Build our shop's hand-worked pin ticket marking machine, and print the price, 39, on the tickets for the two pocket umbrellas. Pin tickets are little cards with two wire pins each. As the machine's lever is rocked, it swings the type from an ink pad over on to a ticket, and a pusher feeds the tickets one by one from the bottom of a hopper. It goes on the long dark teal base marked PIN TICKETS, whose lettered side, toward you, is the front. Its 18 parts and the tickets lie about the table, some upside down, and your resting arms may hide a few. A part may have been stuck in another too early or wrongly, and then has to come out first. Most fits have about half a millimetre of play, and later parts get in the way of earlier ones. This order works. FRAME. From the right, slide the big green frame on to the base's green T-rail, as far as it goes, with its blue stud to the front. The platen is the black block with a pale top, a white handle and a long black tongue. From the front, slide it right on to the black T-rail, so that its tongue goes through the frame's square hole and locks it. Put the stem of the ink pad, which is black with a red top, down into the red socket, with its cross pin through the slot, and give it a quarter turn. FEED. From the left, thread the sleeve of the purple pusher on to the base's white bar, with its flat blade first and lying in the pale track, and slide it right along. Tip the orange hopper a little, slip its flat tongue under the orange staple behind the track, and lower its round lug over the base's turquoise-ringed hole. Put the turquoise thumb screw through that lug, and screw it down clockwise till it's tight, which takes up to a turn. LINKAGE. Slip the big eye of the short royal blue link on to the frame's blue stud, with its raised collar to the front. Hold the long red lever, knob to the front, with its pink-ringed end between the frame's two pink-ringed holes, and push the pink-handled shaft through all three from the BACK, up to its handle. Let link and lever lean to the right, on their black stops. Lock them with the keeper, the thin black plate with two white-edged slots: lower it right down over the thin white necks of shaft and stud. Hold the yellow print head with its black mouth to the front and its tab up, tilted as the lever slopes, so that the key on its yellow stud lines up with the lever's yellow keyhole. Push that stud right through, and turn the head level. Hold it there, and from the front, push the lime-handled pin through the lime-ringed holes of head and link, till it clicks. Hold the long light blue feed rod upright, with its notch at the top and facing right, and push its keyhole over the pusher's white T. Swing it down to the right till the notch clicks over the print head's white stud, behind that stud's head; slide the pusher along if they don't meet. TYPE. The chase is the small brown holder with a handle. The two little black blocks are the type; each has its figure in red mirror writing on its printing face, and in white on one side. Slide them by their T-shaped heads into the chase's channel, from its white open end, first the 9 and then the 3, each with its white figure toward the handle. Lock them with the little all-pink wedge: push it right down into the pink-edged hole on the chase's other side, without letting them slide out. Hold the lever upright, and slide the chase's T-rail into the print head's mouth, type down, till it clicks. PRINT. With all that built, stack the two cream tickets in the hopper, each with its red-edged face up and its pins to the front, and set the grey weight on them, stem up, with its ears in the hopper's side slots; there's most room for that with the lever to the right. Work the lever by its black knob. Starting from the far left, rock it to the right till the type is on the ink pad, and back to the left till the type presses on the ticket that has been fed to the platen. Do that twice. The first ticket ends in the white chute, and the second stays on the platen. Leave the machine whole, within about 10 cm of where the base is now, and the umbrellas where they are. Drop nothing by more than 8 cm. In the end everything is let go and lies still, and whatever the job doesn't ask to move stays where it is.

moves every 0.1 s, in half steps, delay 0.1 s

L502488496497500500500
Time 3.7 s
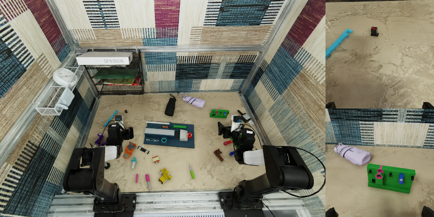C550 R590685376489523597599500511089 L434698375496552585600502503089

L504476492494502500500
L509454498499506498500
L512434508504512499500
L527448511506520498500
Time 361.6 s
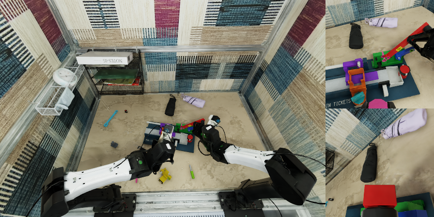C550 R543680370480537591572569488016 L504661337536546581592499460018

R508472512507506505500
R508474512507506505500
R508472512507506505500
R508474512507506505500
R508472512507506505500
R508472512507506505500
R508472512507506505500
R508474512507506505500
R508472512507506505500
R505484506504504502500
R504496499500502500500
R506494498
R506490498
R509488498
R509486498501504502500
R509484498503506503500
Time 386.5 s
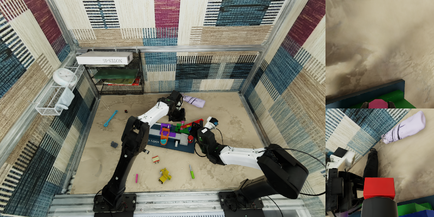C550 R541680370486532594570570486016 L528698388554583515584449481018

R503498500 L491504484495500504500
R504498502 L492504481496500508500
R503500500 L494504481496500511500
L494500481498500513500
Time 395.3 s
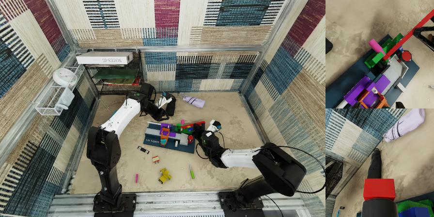C550 R543683369481527595559580489016 L500666373566574514549472418035

R495508497499494511500 L489464483517516496500
R496510495501496510500 L486464480517514496500
R493508495499496508500 L490466482515512496500
R493508495499496508500 L491466484515510496500
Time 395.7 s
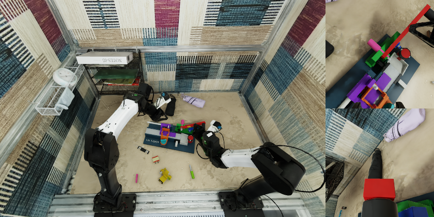C550 R543683369481526595558581489016 L498665372567573515545475414035

R493508495499496508500 L493468485512510495500
R493508495498496507500 L495470488510508497500
R493506495500496506500 L497472490510506497500
R495504497 L497474490507506496500
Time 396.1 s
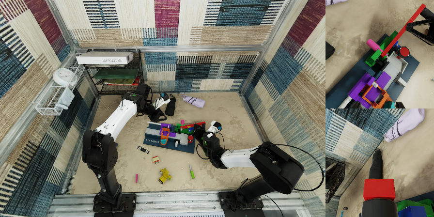C550 R544684369481526595556582489016 L498664371568572515544477413035

R496504498 L497474490507506496500
R496502498 L498472491507506496500
L498474491507504496500
L499474493507504496500
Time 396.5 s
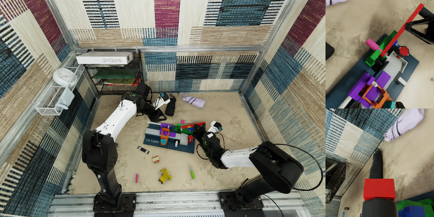C550 R544684369480525595555583489016 L498663371568572515542478412035

L500480494506502498500
L500492497
hold
L500506500
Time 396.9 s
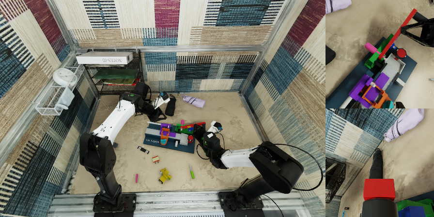C550 R544684369480525595555583489016 L498660370569570516541480411035

L500506500
L500506500
L500504500
L500504500
L500504500
L500504500
L500504500
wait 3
R499502498500498500517
R499502498499498498517
R503500500500500500511
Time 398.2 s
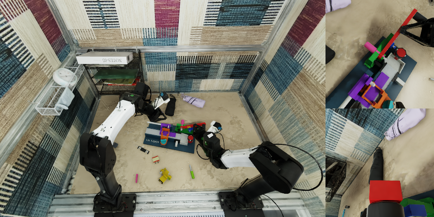C550 R543684369477526594555583490032 L498661370569570516541480411035

R505498503
R507498502
R507498502
R507498502
R507498502
R507498502
R505498503
R505498503
R504498502
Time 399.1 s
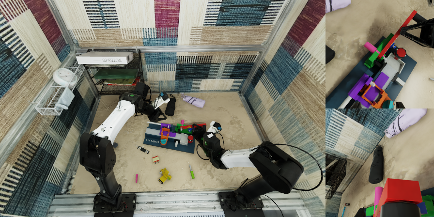C550 R543684369478526594555583490032 L498661370569570516541480411035

R503498503
hold
hold
hold
hold
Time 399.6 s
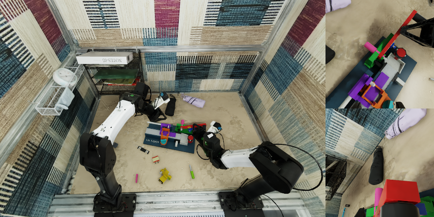C550 R543684369478526594555583490032 L498661370569570516541480411035

hold
hold
R506504479496500495500 L494512500506506508500
R512508458492500494500 L489524496513510515500
R516504445490496488500 L480542488516518525500
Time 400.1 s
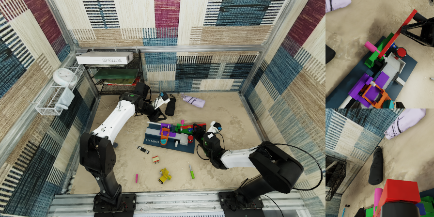C550 R544685367479527594556582489032 L497662370568572516541482411035

R508492441490492485500 L473554484520524530500
R498470470490490479500 L466558482521530534505
R492460496488488473500 L462562474522532539505
R489444512487486469500 L460558471522536539500
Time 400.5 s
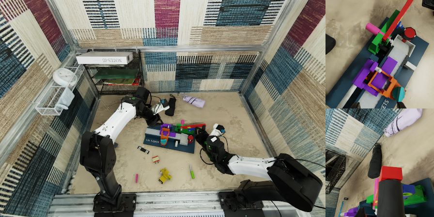C550 R545680362477530593562578489032 L492673368558580515533493406039

R487426516489482468500 L459556467521538540500
R493450504489486475500 L471528478518530527500
R498454494490482472500 L471520478518532527500
R499454490489478468500 L470522473516534528500
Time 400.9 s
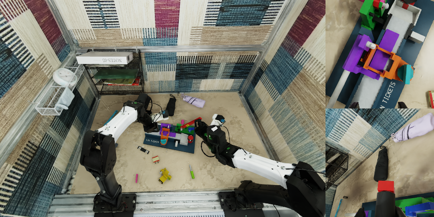C550 R543669365476534591570571492032 L487682364546588512520503402039

R498452491491480474500 L474518472512528524500
R501440492495476473500 L467524467511532525500
R504448489493470467500 L463526466510536528500
R508464488491466458500 L455532459509540532500
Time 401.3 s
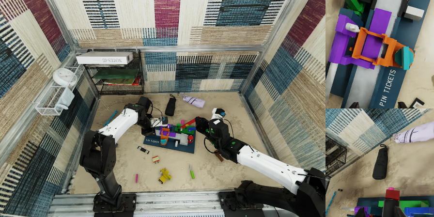C550 R544661366474540588580560497032 L483688360536593510505508400039

R507470486492462457500 L452534459508544535500
R503488479489458457500 L451532458506546535500
R503500476489456457500 L450530456506548535500
R502500475491452458500 L451526455503548534500
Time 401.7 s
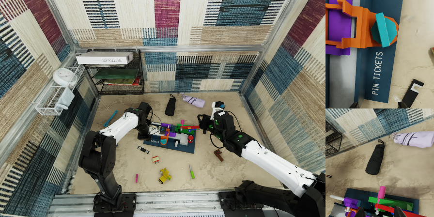C550 R546658366470549582590542508032 L476696355522597506484510402039

R501498476489450459500 L451524455502548533500
R501496473492448462500 L455518459500544528500
R500496472490446464500 L456516461498540525500
R500500466490444467500 L464508467498534523500
